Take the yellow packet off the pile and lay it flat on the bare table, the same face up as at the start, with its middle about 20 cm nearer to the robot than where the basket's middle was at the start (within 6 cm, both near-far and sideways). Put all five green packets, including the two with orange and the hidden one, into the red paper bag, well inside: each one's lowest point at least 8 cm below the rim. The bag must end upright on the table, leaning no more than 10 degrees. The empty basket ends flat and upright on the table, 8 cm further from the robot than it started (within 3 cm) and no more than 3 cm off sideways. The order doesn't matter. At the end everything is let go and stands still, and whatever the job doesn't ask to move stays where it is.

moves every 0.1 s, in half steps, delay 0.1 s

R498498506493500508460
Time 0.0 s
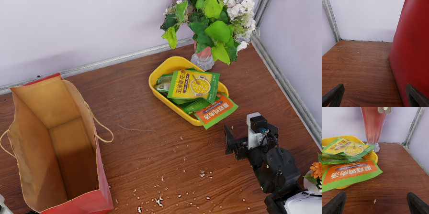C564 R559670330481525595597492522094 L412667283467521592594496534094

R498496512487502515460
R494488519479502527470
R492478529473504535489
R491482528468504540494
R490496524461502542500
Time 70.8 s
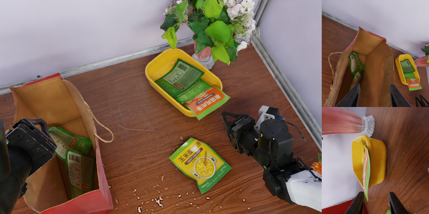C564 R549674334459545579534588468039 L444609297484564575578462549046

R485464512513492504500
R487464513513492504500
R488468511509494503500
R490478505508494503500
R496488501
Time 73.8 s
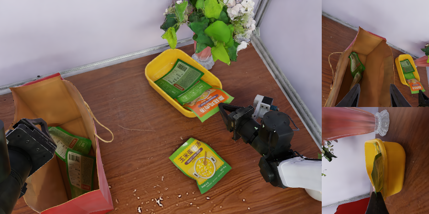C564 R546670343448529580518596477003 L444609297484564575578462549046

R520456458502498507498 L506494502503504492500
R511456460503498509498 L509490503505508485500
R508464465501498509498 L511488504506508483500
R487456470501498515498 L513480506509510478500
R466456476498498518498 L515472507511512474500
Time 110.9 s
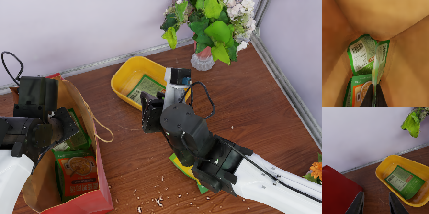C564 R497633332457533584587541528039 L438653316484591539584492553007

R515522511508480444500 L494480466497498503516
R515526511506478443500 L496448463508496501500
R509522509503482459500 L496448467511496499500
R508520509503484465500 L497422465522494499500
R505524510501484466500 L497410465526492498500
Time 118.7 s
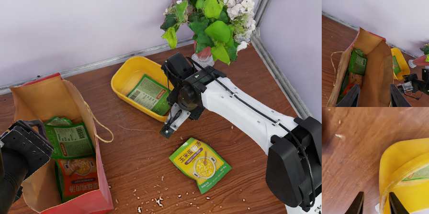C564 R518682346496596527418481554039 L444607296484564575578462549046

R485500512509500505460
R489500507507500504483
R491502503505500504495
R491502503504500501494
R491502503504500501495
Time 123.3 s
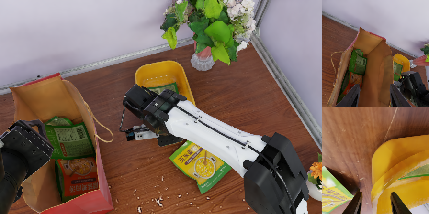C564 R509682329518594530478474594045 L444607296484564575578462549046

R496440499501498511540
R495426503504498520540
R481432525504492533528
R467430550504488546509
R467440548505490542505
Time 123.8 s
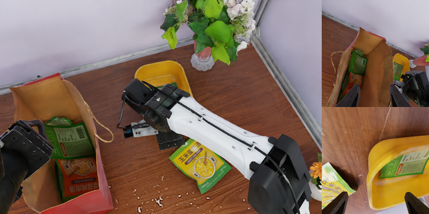C564 R507676330512595529478474594090 L444607296484564575578462549046

R456448561504486546500
R443456563503482549500
R444460553503482543500
R444496541496480539500
R454532529485478533500
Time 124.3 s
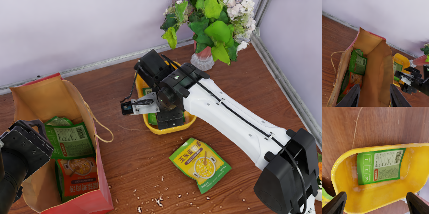C564 R502668341490594532480467592092 L444607296484564575578462549046

R464538520485482527500
R470536513485484525500
R472524508489486522500
R471518505491486522500
R475522504489488520500
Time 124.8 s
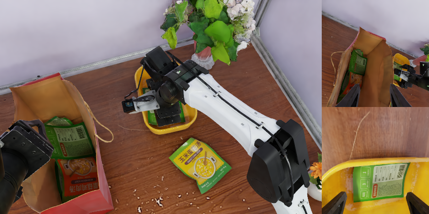C564 R499676345477595521476473593092 L444607296484564575578462549046

R479514506492490516500
R483508507495492515500
R482504509495492515500
R482504509495492515500
R484510509495494515500
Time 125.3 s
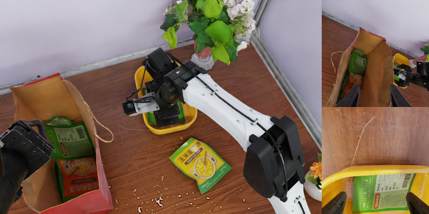C564 R497681344472595515472477593092 L444607296484564575578462549046

R486514504493494515500
R486508504496494513500
R489504503496496511500
R491502503497496509500
R492500504499498508500
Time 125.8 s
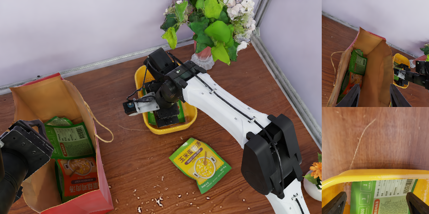C564 R496683345468594512471479593092 L444607296484564575578462549046

R492500506499498508500
R492498506499498508500
R494498504497498508500
R497500503
hold
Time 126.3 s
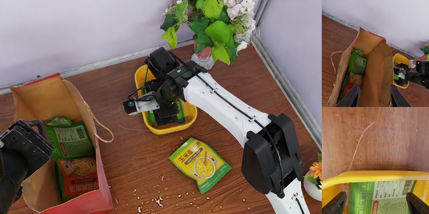C564 R495683345466593510471479593092 L444607296484564575578462549046

R496498501
R496496501
R497496501
hold
hold
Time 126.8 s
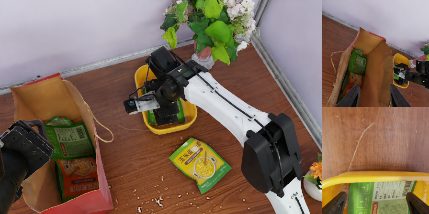C564 R495683345464593510471479593092 L444607296484564575578462549046

hold
R499508496496502499500
R501518492491502497500
R501528492489502496500
R503534491486502497500
R506532489489502496500
R505526491491502497500
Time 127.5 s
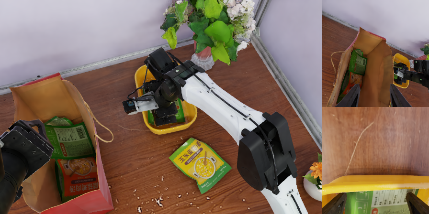C564 R494686346464593507470481594092 L444607296484564575578462549046

R505516497496506499500
R506512502497512501500
R508508509499518502500
R511506512501520503500
R512496515505524504494
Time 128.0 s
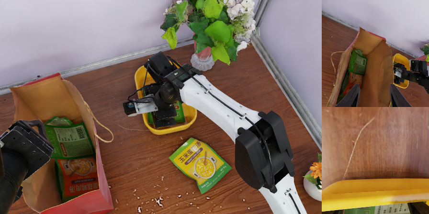C564 R494690346464593507474483595092 L444607296484564575578462549046

R512490515508526503494
R513490517512530502488
R512490521515532501491
R513490523516532501491
R514490528517532499495
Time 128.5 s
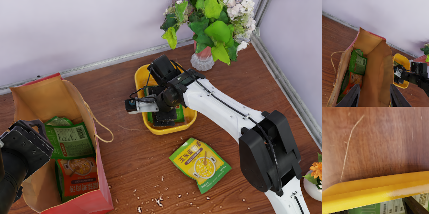C564 R495691347462592512487482598078 L444607296484564575578462549046

R516490528517530499500
R515492526515528499500
R514492521514522496500
R513494517512516496500
R515496511511512493500
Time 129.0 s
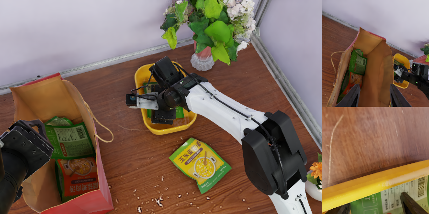C564 R495690350462590521500477597075 L444607296484564575578462549046

R515496507508508494500
R516496503506508494500
R516496501506508494500
R515498501504506493500
R515498501503504492500
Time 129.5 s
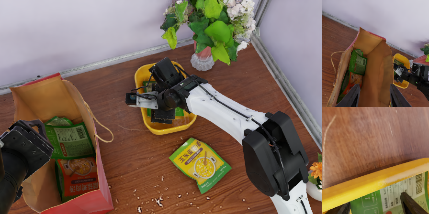C564 R495690351463589526503474596075 L444607296484564575578462549046

R511498499500502494500
R509500499
R506500496
R504500495
R502500494
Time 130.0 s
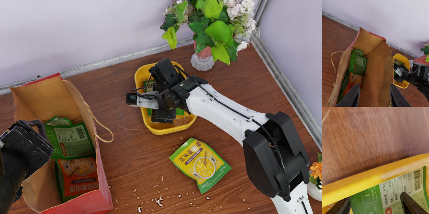C564 R496690352465590528504472596075 L444607296484564575578462549046

R501500496
R499500496
R499500497
R497498497
R496498499
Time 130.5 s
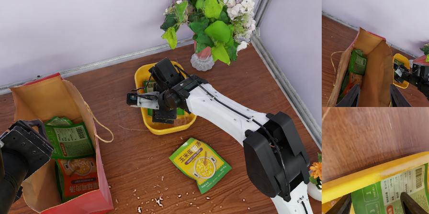C564 R497690351467590527504472596075 L444607296484564575578462549046

R496498501
R496498501
R495498503
R495498503
R494500504
R495500509
R494500513
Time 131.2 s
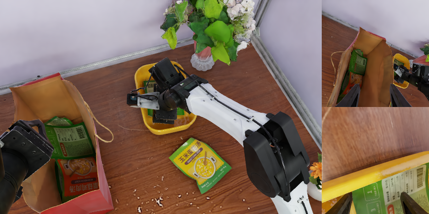C564 R497690351467591526503473596075 L444607296484564575578462549046

R490498518503500503500
R489498522507502504500
R489504522507502504500
R492504523509504503500
R491500527512504502500
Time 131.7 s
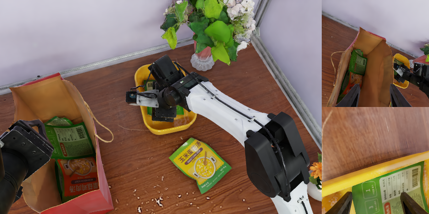C564 R497688352467590527503472596075 L444607296484564575578462549046

R492492531518506502500
R491486535520508503500
R492478537526510504500
R492472537528510505500
R492464535532512506500
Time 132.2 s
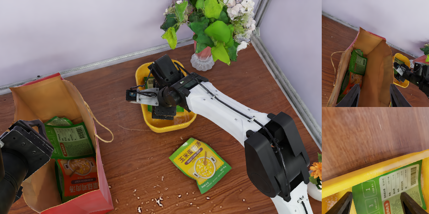C564 R497687354468589532504467594075 L444607296484564575578462549046

R488446536537512508500
R484432537541512509500
R480426540542512512500
R482424542544514513493
R484424541546514515493
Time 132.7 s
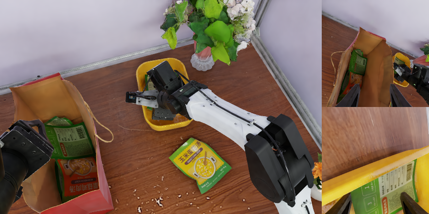C564 R498687356472586544506456590075 L444607296484564575578462549046

R485426537546514513490
R484424537546514513494
R482422534548516514491
R483422532550516515493
R484420530550514515490
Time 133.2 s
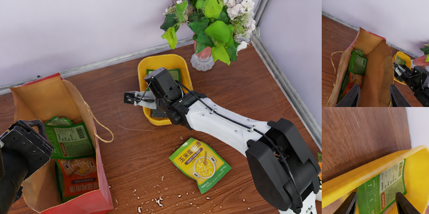C564 R498684359475577559510442580060 L444607296484564575578462549046

R483418532552514515493
R485420533550514515494
R487422532547514516500
R490428530542514514500
R492434531538514513500
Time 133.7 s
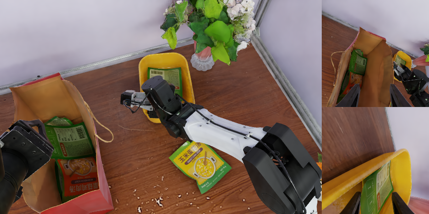C564 R497679361478562575514426565049 L444607296484564575578462549046

R492442531530510512500
R492454531523508512500
R492462525520506511500
R491470527515506511500
R490474530513506511500
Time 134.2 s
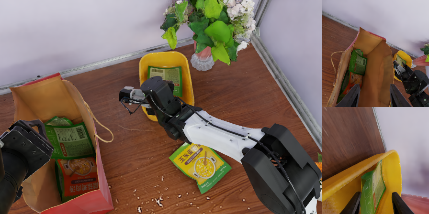C564 R496675363480555581516421559049 L444607296484564575578462549046

R490474530513506511500
R490480524511506510500
R494490519510504508500
R494492517510504508500
R495492515510504508500
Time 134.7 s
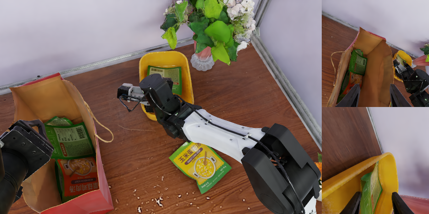C564 R495673364479554582517420557049 L444607296484564575578462549046

R493492515510504508500
R493492515508504507500
R496490511508504507500
R497486509506504506500
R496484505504502506500
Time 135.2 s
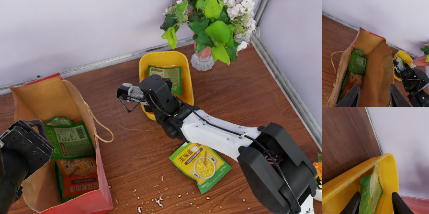C564 R495674365479552583519419555049 L444607296484564575578462549046

R497490503
R499494502
hold
hold
hold
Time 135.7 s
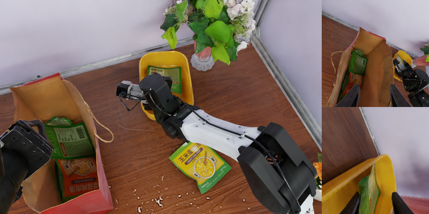C564 R494672366479549584521418553049 L444607296484564575578462549046

R497502497496500501483
R496506494493500502483
R495512490489500501475
R497522484485500499483
R496528480484500497476
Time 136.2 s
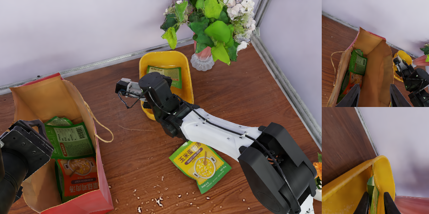C564 R494671367479549585524419553020 L444607296484564575578462549046

R497530478484498497484
R498524480489498496494
R496518482491498497500
R496500473494496498500
R497484463499496497500
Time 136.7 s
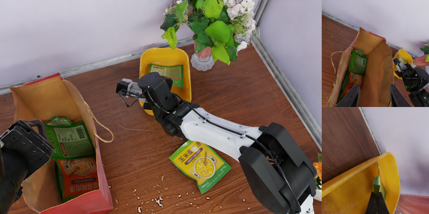C564 R494672366480553583526421556004 L444607296484564575578462549046

R499462445501496503497 L504494506502504494500
R504438430503498509497 L508488509504508489500
R504418436508500513497 L513486513504512487500
R504400438510502520497 L513476517506514481500
R506402437511504523497 L516466520508518477500
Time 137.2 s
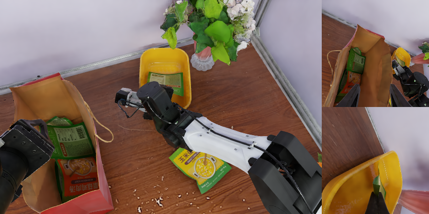C564 R494669356478553582526422558004 L445607297489565575578459547046

R510414432508504521497 L521462520508522475500
R507418429510500520497 L523464518508524475500
R504416430512496521497 L527468515506524475500
R505416428516494522497 L528470516506526475500
R504432449513496517497 L524476510504520480500
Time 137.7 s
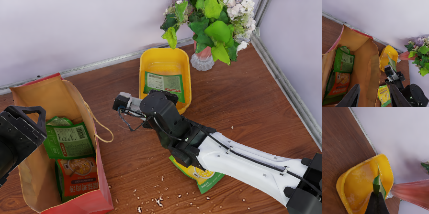C564 R494656345472547584534423554004 L447603300503563578575447539046

R500428449516494516497 L524474510504520480500
R499426447518490515497 L524470510507522479500
R499420432522488516497 L523466514508522475500
R499428445519488513497 L518472510506518481500
R496420448522488516497 L522470511507520479500
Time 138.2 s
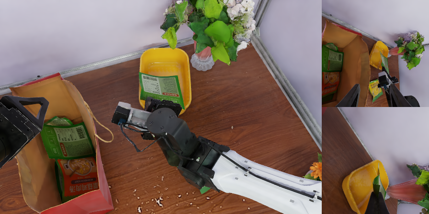C564 R493644334463536585539423550004 L449600304520560578571437530046

R494418448525486515497 L523466512508520477500
R494418435525484515497 L523464514508522475500
R495430446522486511497 L520468509507518479500
R490422448523486514497 L522468509507520479500
R487422449525486515497 L524466510508522477500
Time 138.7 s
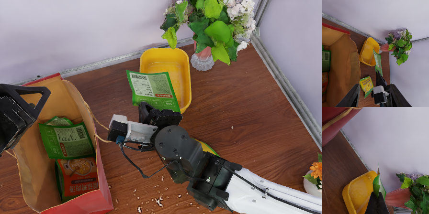C564 R490632324453523585542421545004 L452596307533555577566428523046

R480418441528484516497 L523462512509522473500
R487434451523486512497 L519470506507518479500
R483426456525486515497 L519468506508518482500
R478422459527486515497 L520462509510518482500
R466414451528482518497 L518460510513518481500
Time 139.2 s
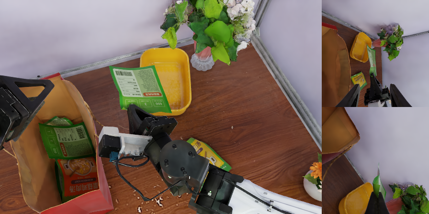C564 R485623317445510583544419539004 L454595308545551574559421518046

R456408448530478518497 L513468506511514487500
R453408453530478518497 L509472503509510491500
R454414461528480518497 L508474503508508494500
R457434465525482515497 L506476502508506494500
R467458472518486508497 L504478501508504496500
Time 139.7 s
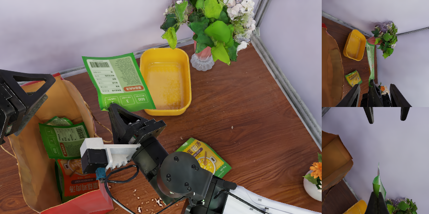C564 R478609310438492578550419532004 L456592310552546572555417514046

R473464474517488506497 L504480501508504496500
R477464475515488505497 L502482501507504498500
R477464475515488507497 L502486501507502498500
R477466475513488506497 L500490500
R478472476511488504497
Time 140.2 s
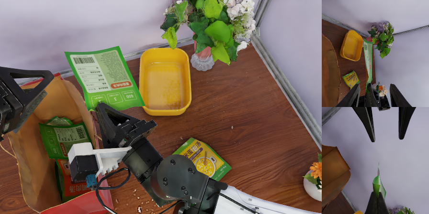C564 R473604308434483574552419528004 L456590310554543572553416510046

R480474477511488504497
R480474477511490504497 L501504498
R480474477511490504497 L499504497
R484480480510490501497 L499504497
R487484481508492501497
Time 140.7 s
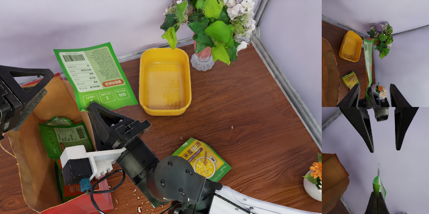C564 R471601306433480571553420527004 L456589310554542573553416509046

R491488484506494500497
R492488485506494500497 L499496496
R492490487506494500497 L499494496
R492490487506494500497 L501494496
R494492487504494499497 L501496496
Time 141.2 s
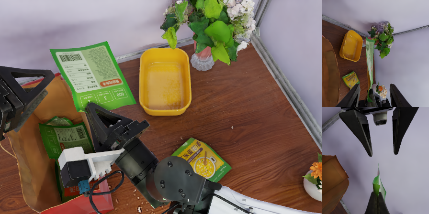C564 R470600306432478570553420527004 L456590311554543572553416510046

R495494490 L499494496
R497496495 L499496496
L501496498
hold
hold
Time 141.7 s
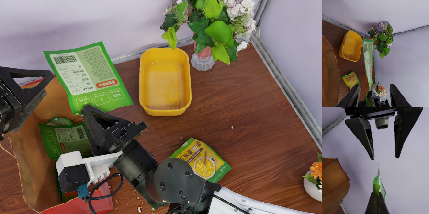C564 R469599304430477568552419526004 L456590310554542572553416509046

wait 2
L495512509491496495500
L492522516482494490500
L503538537477492488500
L510558558475490487500
L522574566476492490500
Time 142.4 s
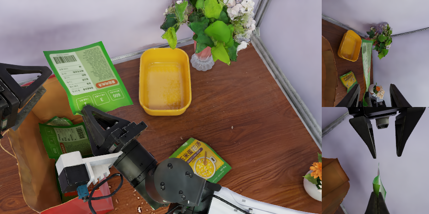C564 R469599304430477568552419526004 L456588311554542573550414512046

L529572564481496494500
L525546546491498497460
L513530532494498498460
L503520522496498499476
L504518520498500499495
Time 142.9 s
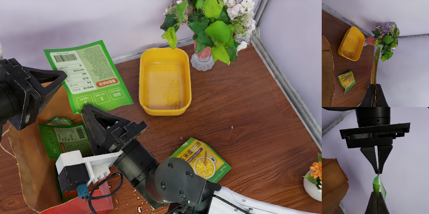C564 R469599304431477568553419526004 L459597318554547570546414522005

L504518520
L504518520
L504518520
R501500498499498502523 L503514518
R499496496501498504523 L502508513
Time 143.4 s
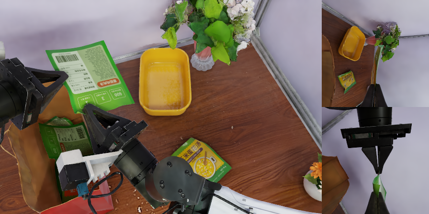C564 R469600305431478569551418526006 L459598319554547570546414523003

R500494494501498504517 L501504509
R501496496 L501498496
L501494490
R503502503 L501494490
R523510482 L501494490
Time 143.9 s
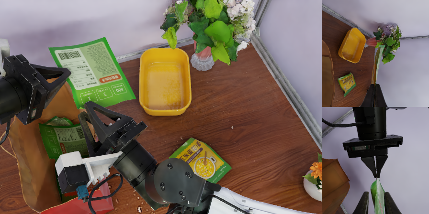C564 R469599304430477568553419527025 L459600322553547570546414523003

R544518462 L501494490
R562540466492506499484 L485490474499498508498
R571546484482512504484 L469486460501494517498
R558540504482514504491 L467484460502494520498
R543552529473516504500 L453474444506492527498
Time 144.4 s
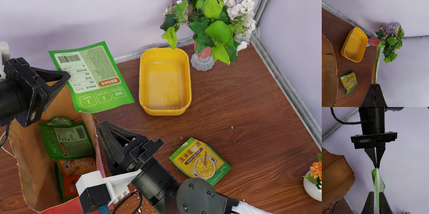C564 R477603298430479568553421530010 L459601320552550570548416524003

R531558546469518504500 L435470436506488534498
R525562551467518504500 L432476439505488535498
R528578562462520500500 L430494439501488540498
R529594571456520498500 L433510442498488546498
R523588558461518496500 L447516455496490537498
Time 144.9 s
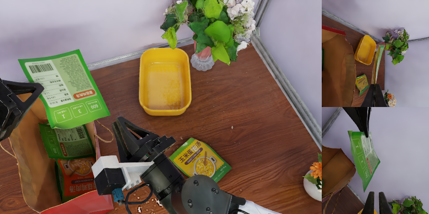C564 R482607302435484574561430537010 L450596312540555574560424524003

R520596559458518494500 L454542466491488539498
R517604563455518496500 L458566475488486542498
R512592552462516494500 L465558484491488535498
R510586554464516494500 L475554498493490534498
R507578549466516495500 L482550509497492535498
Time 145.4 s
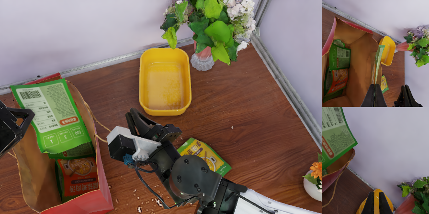C564 R486619313443501582567442547010 L443608305521569570574442535003

R508576553463516496500 L486562510494492536498
R510580554463518496500 L487570513492490535498
R508584551461518496500 L484570518492488535498
R505586548461516496500 L483568520493488534498
R504574537468514494500 L482546517497490527498
